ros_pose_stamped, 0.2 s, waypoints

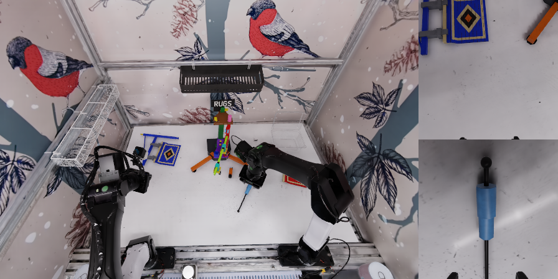R 271 -119 91, 3 -1 -100, -50 -86 0, 38. L 237 306 240, 63 -17 -76, -27 -96 -1, 27. Camera -126 65 876, 65 -1 -76, -2 -100 -1
right_pose: {position: {x: 0.2714, y: -0.1194, z: 0.0907}, orientation: {x: 0.965, y: -0.261, z: 0.014, w: 0.003}}
right_gripper: {position: 0.0385}
left_pose: {position: {x: 0.2373, y: 0.3058, z: 0.2402}, orientation: {x: 0.928, y: -0.128, z: 0.347, w: 0.043}}
left_gripper: {position: 0.0271}

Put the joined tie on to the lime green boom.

right_pose: {position: {x: 0.2757, y: -0.1200, z: 0.0581}, orientation: {x: 0.965, y: -0.260, z: 0.013, w: 0.003}}
right_gripper: {position: 0.0390}
left_pose: {position: {x: 0.2373, y: 0.3058, z: 0.2404}, orientation: {x: 0.928, y: -0.128, z: 0.347, w: 0.043}}
left_gripper: {position: 0.0272}
